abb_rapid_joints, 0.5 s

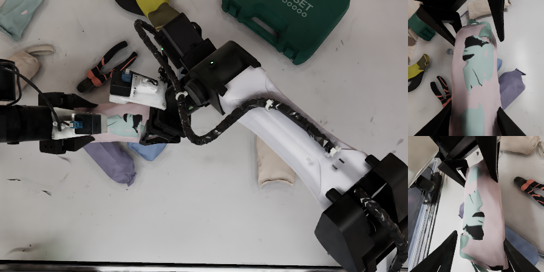R joints 40 129 110 -52 -42 -36, 311 103 126, -25 67 -70, 95 1 -32, 64. L joints 0 90 58 -43 38 90, 316 205 116, 22 -62 -75, -96 -1 -27, 50. Camera 160 -4 737, 21 0 -98, 1 -100 0
T_ROB_R: MoveAbsJ [39.6,129.0,110.3,-52.3,-42.1,-35.6], vmax, fine, tool0;
T_ROB_R: g_MoveTo 64.0;
T_ROB_L: MoveAbsJ [0.5,90.5,57.9,-43.2,37.8,90.5], vmax, fine, tool0;
T_ROB_L: g_MoveTo 49.9;

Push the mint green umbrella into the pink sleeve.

T_ROB_R: MoveAbsJ [39.4,129.3,110.6,-53.1,-41.5,-36.0], vmax, fine, tool0;
T_ROB_R: g_MoveTo 52.6;
T_ROB_L: MoveAbsJ [0.5,90.5,57.9,-43.3,37.7,90.8], vmax, fine, tool0;
T_ROB_L: g_MoveTo 10.5;
